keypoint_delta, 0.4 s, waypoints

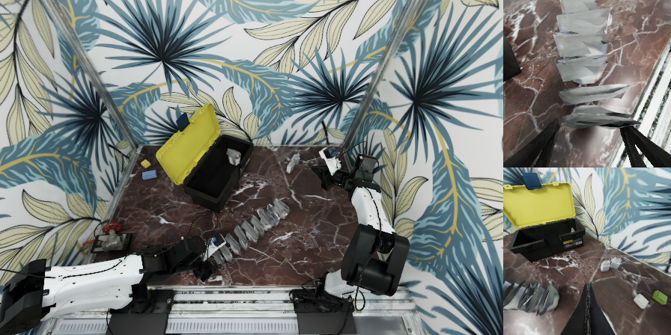R 240 659 520, -62 38 68, 74 0 67, 0. L -130 815 247, 51 78 36, 56 1 -83, 82. Camera 894, 0 78 62, 100 0 0

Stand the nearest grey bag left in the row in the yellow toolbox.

R500500500500500500500500500 L506506505504499491504502501
